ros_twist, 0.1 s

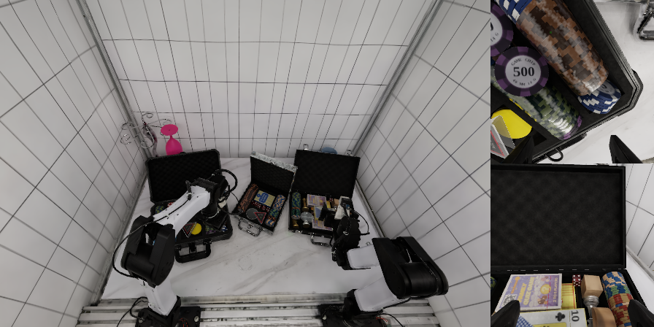R 364 -337 109, 95 -24 -21, -23 -97 4, 93. L 291 180 98, 0 0 -100, -43 -90 0, 65. Camera -100 76 877, 68 -3 -73, -2 -100 2

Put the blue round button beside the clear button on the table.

right_twist: {linear: {x: 0.000, y: 0.000, z: 0.000}, angular: {x: 0.00, y: 0.00, z: 0.00}}
right_gripper: {position: 0.093}
left_twist: {linear: {x: 0.068, y: 0.081, z: 0.008}, angular: {x: -0.04, y: 0.02, z: 0.44}}
left_gripper: {position: 0.065}
